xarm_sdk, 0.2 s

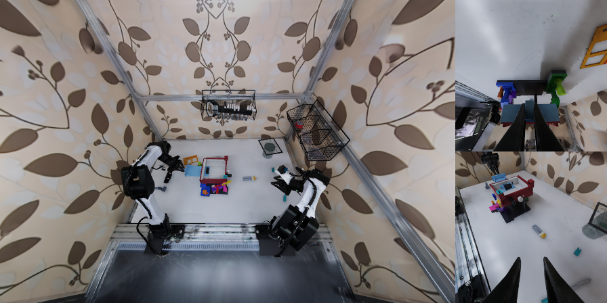R 212 -305 214, 50 66 -56, 80 -61 -1, 34. L 345 254 126, -2 -49 -87, 100 -3 0, 12. Camera -140 -64 896, 64 2 -77, 1 -100 -2
right.set_servo_cartesian([211.9, -305.1, 214.4, -179.1, -55.9, 52.0])
right.set_gripper_position(304)
left.set_servo_cartesian([345.0, 253.6, 125.7, -179.7, 29.6, 88.2])
left.set_gripper_position(107)

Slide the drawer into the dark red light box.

right.set_servo_cartesian([211.8, -304.9, 214.4, -179.0, -56.0, 52.0])
right.set_gripper_position(307)
left.set_servo_cartesian([346.0, 245.9, 126.5, -180.0, 29.8, 88.3])
left.set_gripper_position(0)
